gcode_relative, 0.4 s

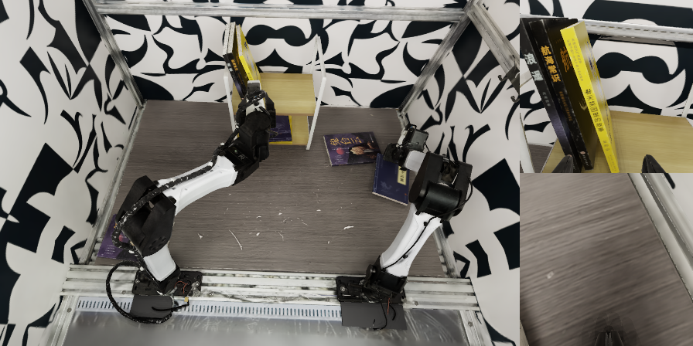R 503 -486 17, 62 -22 -75, -33 -94 0, 0. L 457 56 333, 100 5 0, 5 -99 9, 46. Camera -125 38 904, 50 0 -86, 3 -100 2

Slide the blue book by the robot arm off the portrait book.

T1 G91 G1 X-24.1 Y8.3 Z-0.8 A0.4 B1.1 C-0.1 S0.0
T2 G91 G1 X0.0 Y0.0 Z0.0 A0.0 B0.0 C0.0 S46.4
